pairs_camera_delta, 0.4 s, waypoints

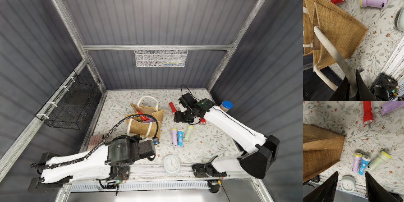R 187 129 673, -21 43 88, 98 8 20, 57. L -69 227 565, 8 8 99, 27 96 -10, 10. Camera 796, 0 -63 -78

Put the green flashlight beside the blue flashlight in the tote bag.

R: position x=+93 y=+80 z=+57 rotation rx=-20.7 ry=+20.8 rz=+15.4 grip=+1 | L: position x=+1 y=-2 z=+0 rotation rx=+0.7 ry=+0.3 rz=-0.2 grip=-10
